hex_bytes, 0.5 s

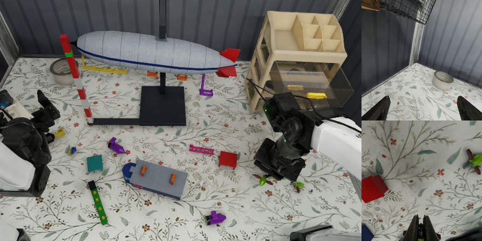R 253 614 334, -1 99 12, 82 8 -57, 5. L -384 544 484, -47 -3 88, 87 -19 46, 88. Camera 696, 4 78 63, 100 -5 0

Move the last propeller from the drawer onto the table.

72787390D7BA7EE72CFFF800800800800800800000
